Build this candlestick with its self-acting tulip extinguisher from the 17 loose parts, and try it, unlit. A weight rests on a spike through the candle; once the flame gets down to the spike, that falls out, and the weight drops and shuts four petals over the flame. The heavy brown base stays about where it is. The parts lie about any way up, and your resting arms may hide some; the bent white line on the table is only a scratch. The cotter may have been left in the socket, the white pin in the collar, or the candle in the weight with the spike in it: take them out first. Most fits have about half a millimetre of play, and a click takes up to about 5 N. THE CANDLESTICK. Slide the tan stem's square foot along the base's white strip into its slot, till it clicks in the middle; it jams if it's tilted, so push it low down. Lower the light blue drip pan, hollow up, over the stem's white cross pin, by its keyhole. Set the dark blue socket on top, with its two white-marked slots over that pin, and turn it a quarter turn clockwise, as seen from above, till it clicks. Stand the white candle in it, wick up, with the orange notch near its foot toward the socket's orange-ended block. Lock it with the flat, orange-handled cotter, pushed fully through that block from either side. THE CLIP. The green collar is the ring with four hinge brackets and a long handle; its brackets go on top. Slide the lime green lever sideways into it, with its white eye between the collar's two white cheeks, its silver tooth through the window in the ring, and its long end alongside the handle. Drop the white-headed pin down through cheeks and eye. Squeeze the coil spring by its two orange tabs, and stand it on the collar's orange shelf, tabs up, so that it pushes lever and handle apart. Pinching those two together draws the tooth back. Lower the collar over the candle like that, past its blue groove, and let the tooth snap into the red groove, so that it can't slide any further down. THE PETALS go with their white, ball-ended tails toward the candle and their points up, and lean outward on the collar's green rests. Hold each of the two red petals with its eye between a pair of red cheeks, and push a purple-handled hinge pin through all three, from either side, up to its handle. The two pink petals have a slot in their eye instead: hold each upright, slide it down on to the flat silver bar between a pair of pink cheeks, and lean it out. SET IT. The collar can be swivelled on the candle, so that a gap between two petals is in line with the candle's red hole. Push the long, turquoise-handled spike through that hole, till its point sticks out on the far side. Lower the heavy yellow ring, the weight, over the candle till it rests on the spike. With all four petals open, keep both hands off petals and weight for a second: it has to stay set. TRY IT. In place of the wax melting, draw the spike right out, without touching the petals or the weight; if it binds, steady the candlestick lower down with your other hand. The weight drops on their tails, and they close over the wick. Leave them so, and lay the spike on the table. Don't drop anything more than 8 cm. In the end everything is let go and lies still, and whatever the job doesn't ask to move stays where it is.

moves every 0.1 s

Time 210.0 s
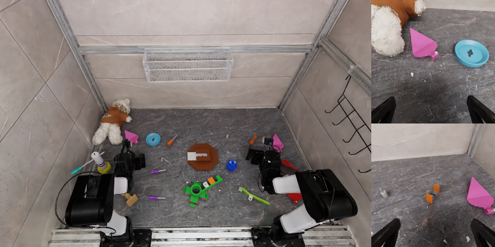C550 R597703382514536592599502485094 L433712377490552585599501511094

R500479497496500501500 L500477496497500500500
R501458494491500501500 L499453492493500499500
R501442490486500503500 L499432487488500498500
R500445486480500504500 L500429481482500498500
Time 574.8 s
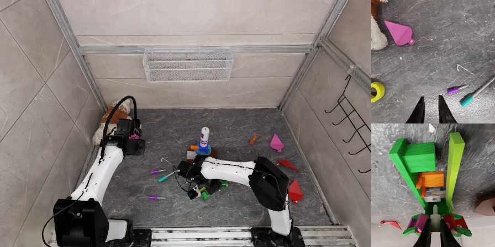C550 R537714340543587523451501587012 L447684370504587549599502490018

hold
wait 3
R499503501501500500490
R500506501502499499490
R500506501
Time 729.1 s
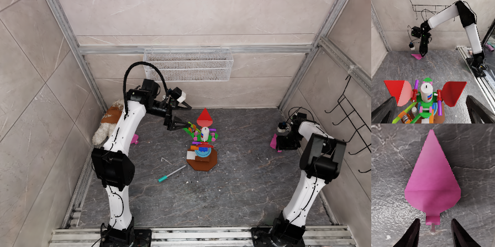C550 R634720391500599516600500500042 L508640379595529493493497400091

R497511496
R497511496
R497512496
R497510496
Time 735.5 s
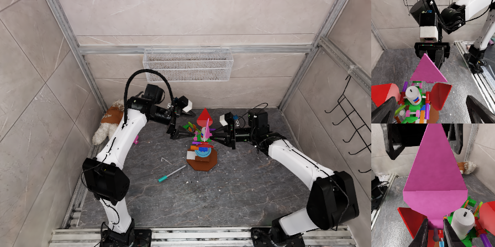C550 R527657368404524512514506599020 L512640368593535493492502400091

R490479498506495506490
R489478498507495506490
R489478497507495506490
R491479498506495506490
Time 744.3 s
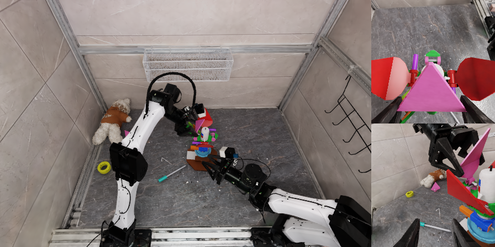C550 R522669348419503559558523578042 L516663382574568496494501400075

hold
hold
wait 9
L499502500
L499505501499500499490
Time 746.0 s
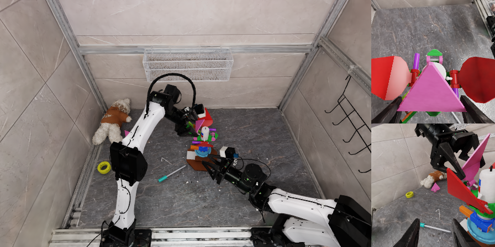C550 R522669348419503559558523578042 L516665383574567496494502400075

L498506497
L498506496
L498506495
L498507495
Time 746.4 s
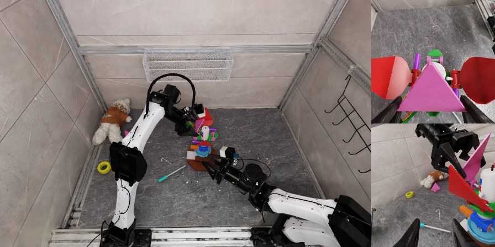C550 R522669348419503559558523578042 L516665383575566497494502400075

L497507495497500501490
L498506495
L498506497
L498506497497500502490
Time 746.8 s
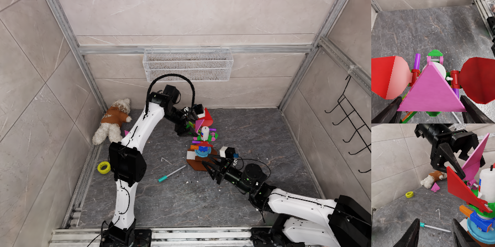C550 R522669348419503559558523578042 L516665383575566497494503400075

L498506496497500502490
L499503498497501502490
L499500499497502501490
L500498500496503501490
L500495502497503500490
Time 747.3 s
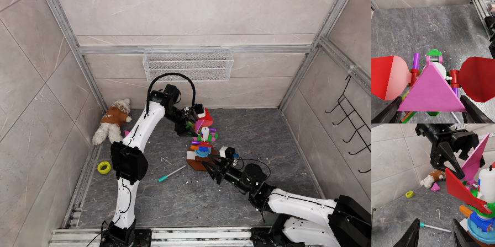C550 R522669348419503559558523578042 L516665383574567494492500400075

L500495501497503500490
L499496499
L499496499
L499495499
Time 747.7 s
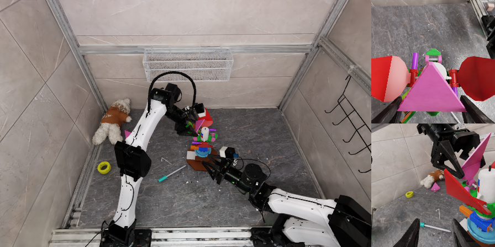C550 R522669348419503559558523578042 L516665383573568491490497400075

L500495501
L500495502
L501495502
L502495501501500497490
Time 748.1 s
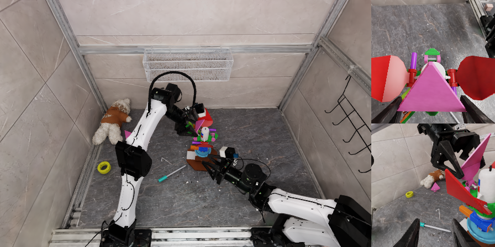C550 R522669348419503559558523578042 L516665382573568490490496401075

L502495501502500497490
L501496501
L501495500
L500493500
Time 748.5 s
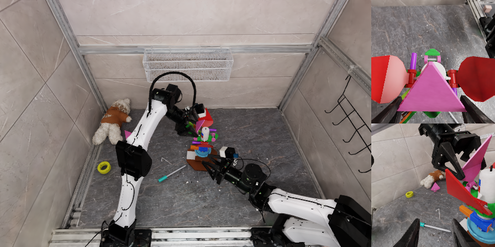C550 R522669348419503559558523578042 L517666383574567489490496401075

L500493499
L499493499
L500493499
L500494500
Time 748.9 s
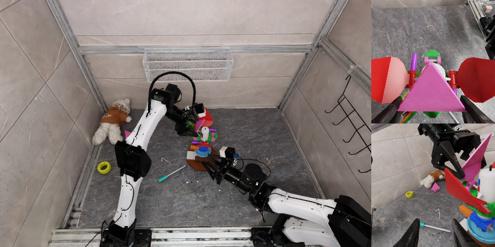C550 R522669348419503559558523578042 L517665383574566490490497401075

L500496499
hold
hold
hold
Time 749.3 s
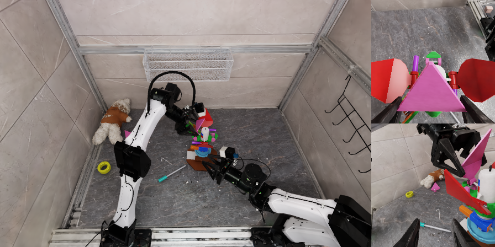C550 R522669348419503559558523578042 L517664383575566491490499401075

L499502499
L499502499
hold
hold
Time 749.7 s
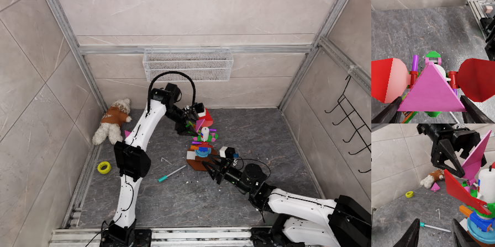C550 R522669348419503559558523578042 L517664383575566491490498401075

hold
L499502499501499500490
L498504498502499500490
L498505500503499499490
L500506504504499499490
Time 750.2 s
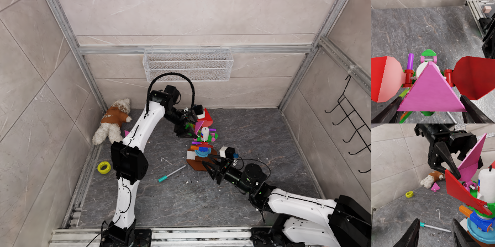C550 R522669348419503559558523578042 L516665380575566491490498401075

L501506506503500500490
L502506506
L502506506
L501506506
L501506507
L501506507
L501506506
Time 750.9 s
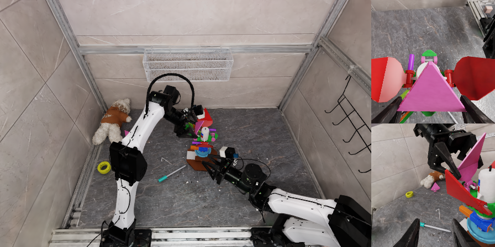C550 R522669348419503559558523578042 L516664381575565492490499400075

L501506506
L501508505
L500507503
L500506502
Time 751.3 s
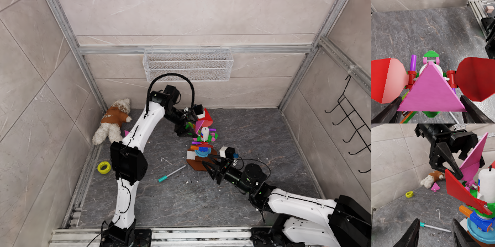C550 R522669348419503559558523578042 L516665381576565493490500400075

L499506502
L499506501
L499502500
hold
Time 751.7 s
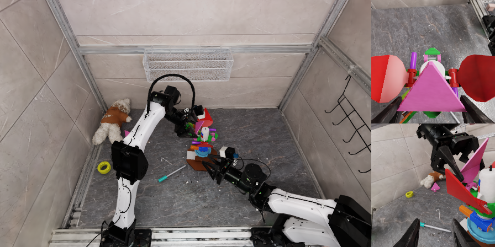C550 R522669348419503559558523578042 L516667382575566492490499400075

L500498499
L500498499
L500498499
L499498499
L499498499
L500498499
L500498499
L500498499
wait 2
L500501499
L500504499
L500506499
L501508499
L500503499
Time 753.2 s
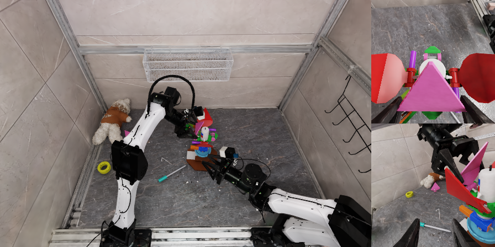C550 R522669348419503559558523578042 L516668382575566492490499400075

L500503499
L499503500
L499503499
L500503499
L500503499
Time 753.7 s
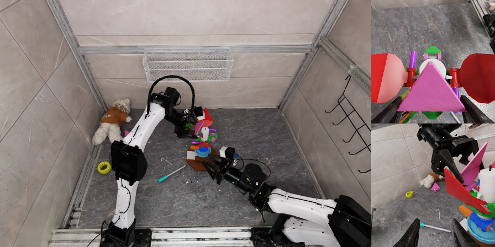C550 R522669348419503559558523578042 L516668382575566493490500400075

L500500500
hold
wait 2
L498501500499500496490
L496501501498500491490
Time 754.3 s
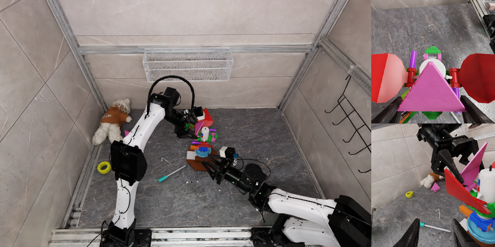C550 R522669348419503559558523578042 L516668382576565493490500400075

L496501500498500485490
L496501500497501481490
L496500500498501479490
L497500501498501478490
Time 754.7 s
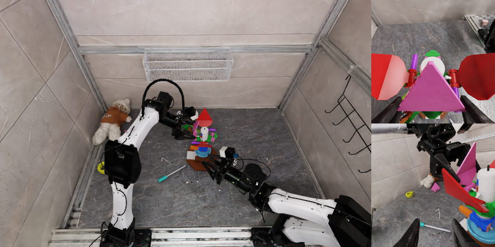C550 R522669348419503559558523578042 L514668382587549492491501400075

L498500501498501479490
L498500501498501480490
L498500501498501482490
L498501501498500483490
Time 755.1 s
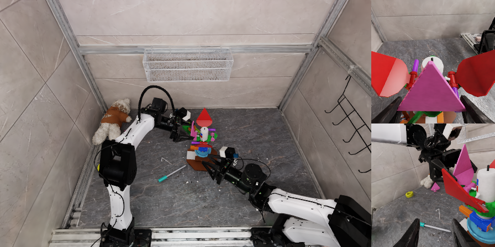C550 R522669348419503559558523578042 L512668382595529491490501400075

L499500502498500486490
L499500502498500489490
L500499502499500494514
L500500501499500497512
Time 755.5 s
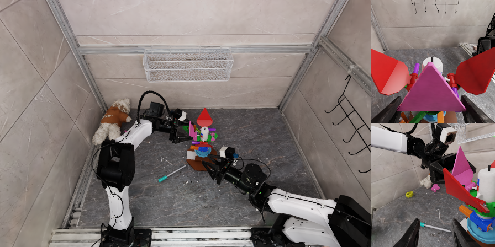C550 R522669348419503559558523578042 L511669383598518491490500400081

L500500501499499499509
L500498501
L500498500
L500496500
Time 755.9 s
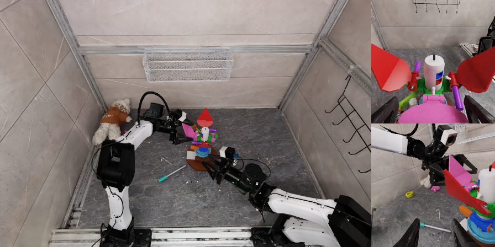C550 R522669348419503559558523578042 L511669383598518491491499400086

L500496499
L500496499
L500496498
L500496498
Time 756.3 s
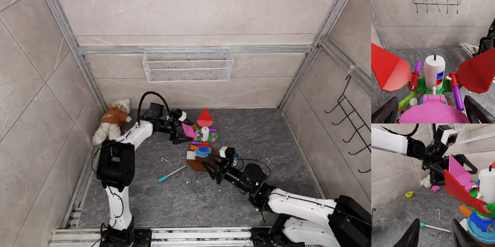C550 R522669348419503559558523578042 L511669383598518491491498400086

L500496498
L500497499
L500498500
hold
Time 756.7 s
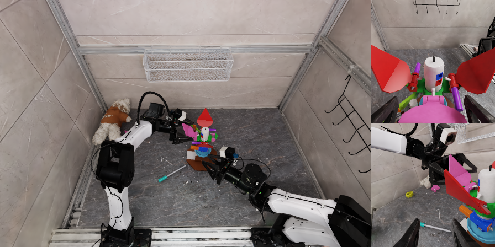C550 R522669348419503559558523578042 L511669383598518491492499400086

hold
R496491488502494497510 L490498501
R491482476504488494510 L481496502
R487472471506482491513 L469496503499498501500
R484464472507479490508 L459498505497494501500
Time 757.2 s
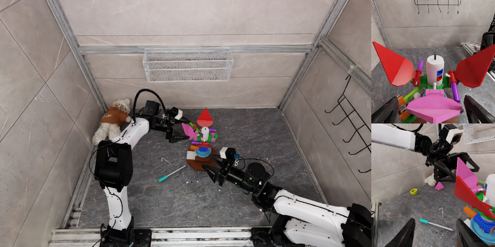C550 R521664344415505552552518583057 L505667384598519494494500400086

R485476479504483491505 L469504501495496500500
R484482484501482489508 L476509500491492501500
R482483486499480487508 L481511500490488502500
R481471492499476487511 L483512501488483503494
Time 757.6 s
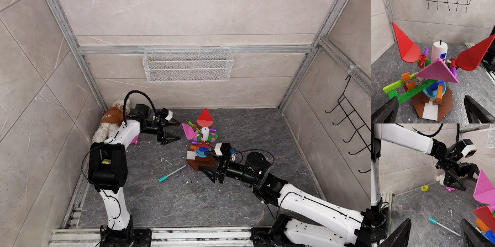C550 R516655340408511537538512592067 L496670384598521502504491401085

R483466495499475487508 L481510510490479504494
R488470499497474486512 L478509517491477505494
R492473500496472485508 L478511521490476506500
R499478507495471486512 L479513520489475506500
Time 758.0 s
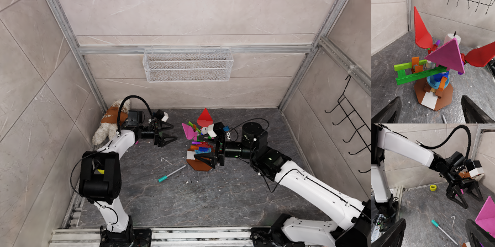C550 R512640346404521518520508598081 L490674385594527520525481405078

R503482510494471486508 L478514519489475506500
R509494513493470489511 L477514518489474506494
R512502514492468491507 L476513519490474506494
R511509500492475494500 L482510516493481505500
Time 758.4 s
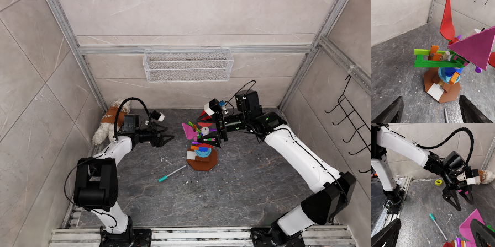C550 R513635360405532496499509600093 L484678387586535536547472416073

R514510499491477501500 L483510515493482504500
R518506499490479506500 L482512514493481505500
R514495504493481509500 L483512511493483504500
R511497500493487507500 L480512512492480505495
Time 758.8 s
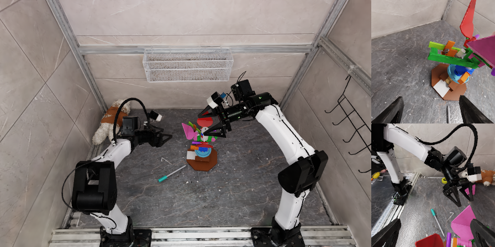C550 R517639368407530480483513598093 L480681389579542545560467427072

R506498484493491505500 L477512514492478505495
R502492478494494504500 L475515514490476506494
R500489482496495504500 L474516514490475507500
R500489484497496504500 L473517514489474507500
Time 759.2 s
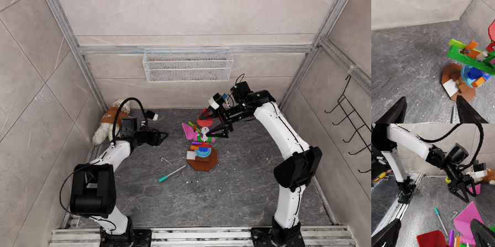C550 R518640366407528475479516597093 L474684392566550556575465444065

R500489485497496504500 L473519512488474507500
R499490488498497503500 L472520510487473507495
R499492491499498502500 L471521509486473507495
R499493494 L472520509486473507494
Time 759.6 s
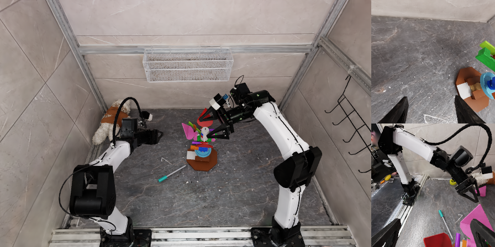C550 R518639364407526472477518595093 L467688394550559563586464465061

R500494497 L473518509487474507500
R500495498 L473516511488474507495
R500497500 L473515513488474507500
L473518513487473507500
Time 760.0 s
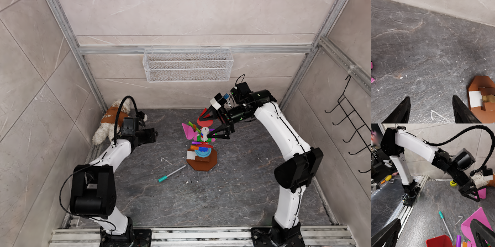C550 R518637363407525472476517596093 L459692396530570565594466493055

L473523512486473507500
R500502501 L472525509485473507495
R500502501 L471525508485473508495
R500502501 L471524508485473508494
